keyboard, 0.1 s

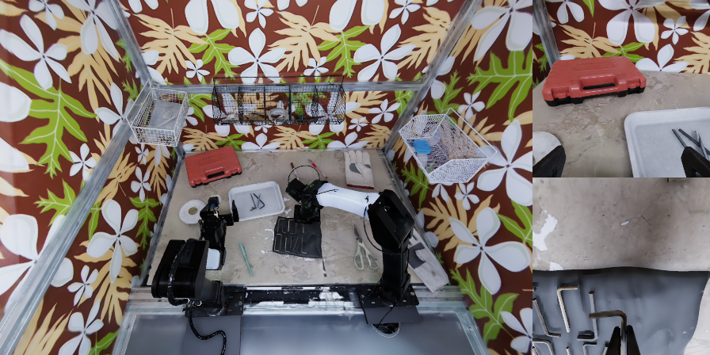R 145 845 406, -2 100 2, 99 2 -13, 3. L -196 767 454, -6 18 98, 100 -3 7, 94. Camera 892, -1 79 61, 100 2 0

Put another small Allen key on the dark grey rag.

R> f1 x3
